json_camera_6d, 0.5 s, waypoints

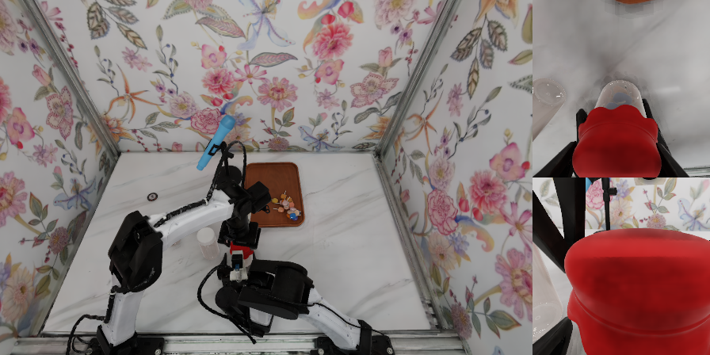R -85 253 911, -6 -70 71, 100 -4 4, 84. L -76 206 866, 0 66 75, 99 11 -10, 70. Camera 894, 0 -64 -76
{"right": {"position": [-0.085, 0.253, 0.911], "rotation": [0.000, -0.712, -0.702, 0.998, -0.044, 0.045], "gripper": 0.084}, "left": {"position": [-0.076, 0.206, 0.866], "rotation": [0.146, -0.744, 0.652, 0.989, 0.107, -0.100], "gripper": 0.070}}

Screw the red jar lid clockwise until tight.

{"right": {"position": [-0.077, 0.262, 0.896], "rotation": [-0.018, -0.718, -0.696, 0.999, -0.035, 0.011], "gripper": 0.084}, "left": {"position": [-0.075, 0.205, 0.864], "rotation": [0.117, -0.745, 0.656, 0.993, 0.083, -0.082], "gripper": 0.090}}
